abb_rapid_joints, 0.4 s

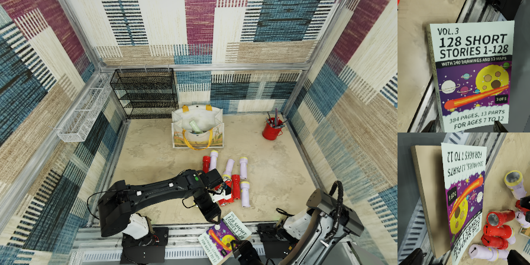R joints 135 86 62 -74 38 17, -79 -76 130, 51 35 -78, 68 39 62, 79. L joints -65 86 61 -53 32 -7, 47 1 119, -41 -39 -82, -74 -38 55, 55. Camera -117 58 880, 63 -1 -78, -3 -100 -2
T_ROB_R: MoveAbsJ [135.0,86.4,61.7,-74.3,38.2,16.8], vmax, fine, tool0;
T_ROB_R: g_MoveTo 79.3;
T_ROB_L: MoveAbsJ [-64.8,85.7,60.7,-52.9,32.0,-7.5], vmax, fine, tool0;
T_ROB_L: g_MoveTo 54.8;

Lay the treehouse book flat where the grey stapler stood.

T_ROB_R: MoveAbsJ [135.3,87.2,61.4,-75.9,39.1,16.8], vmax, fine, tool0;
T_ROB_R: g_MoveTo 80.0;
T_ROB_L: MoveAbsJ [-65.3,86.5,60.3,-52.8,33.1,-7.8], vmax, fine, tool0;
